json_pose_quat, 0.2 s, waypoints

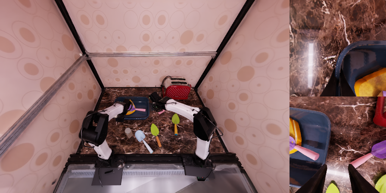R 392 -24 110, 47 12 -88, 15 -99 -5, 50. L 308 297 56, 11 43 -89, 99 0 12, 4. Camera -54 64 798, 64 -1 -77, -1 -100 0
{"right": {"position": [0.392, -0.024, 0.110], "rotation": [0.044, -0.967, -0.066, -0.244], "gripper": 0.050}, "left": {"position": [0.308, 0.297, 0.056], "rotation": [0.114, -0.677, -0.699, -0.200], "gripper": 0.004}}

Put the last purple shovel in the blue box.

{"right": {"position": [0.395, -0.047, 0.128], "rotation": [0.005, -0.961, 0.072, -0.266]}, "left": {"gripper": 0.000}}
